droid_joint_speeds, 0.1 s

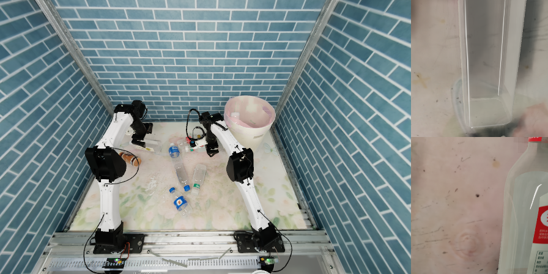R joints 24 148 149 -88 -2 -78, 454 -92 74, 3 6 -100, 98 22 4, 94. L joints -4 137 140 -85 1 -83, 485 270 127, 13 -3 -99, 97 -18 14, 94. Camera -55 -60 797, 64 -1 -77, -1 -100 1

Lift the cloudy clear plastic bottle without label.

[0.00, -0.01, -0.01, 0.00, 0.00, 0.00, 0.00, 0.00, 0.00, 0.01, 0.00, 0.00, 0.00, 0.00]
